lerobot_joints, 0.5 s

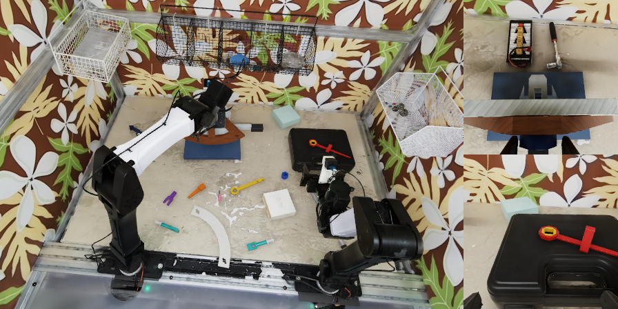R joints 0 88 9 68 -2 -2, 354 -288 100, 98 6 -20, 6 -100 2, 95. L joints -33 106 102 -49 -24 -30, 439 104 229, 68 5 -73, 7 -100 0, 37. Camera -158 2 876, 57 2 -82, 8 -100 3
{"right_j1.pos": 0.5, "right_j2.pos": 88.0, "right_j3.pos": 9.0, "right_j4.pos": 68.5, "right_j5.pos": -1.8, "right_j6.pos": -1.9, "right_grip.pos": 100, "left_j1.pos": -33.4, "left_j2.pos": 105.6, "left_j3.pos": 101.8, "left_j4.pos": -48.8, "left_j5.pos": -24.4, "left_j6.pos": -29.9, "left_grip.pos": 39}

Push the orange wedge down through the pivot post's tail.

{"right_j1.pos": 0.5, "right_j2.pos": 88.0, "right_j3.pos": 9.0, "right_j4.pos": 68.5, "right_j5.pos": -1.8, "right_j6.pos": -1.9, "right_grip.pos": 100, "left_j1.pos": -37.4, "left_j2.pos": 101.4, "left_j3.pos": 106.3, "left_j4.pos": -58.7, "left_j5.pos": -27.0, "left_j6.pos": -33.2, "left_grip.pos": 39}
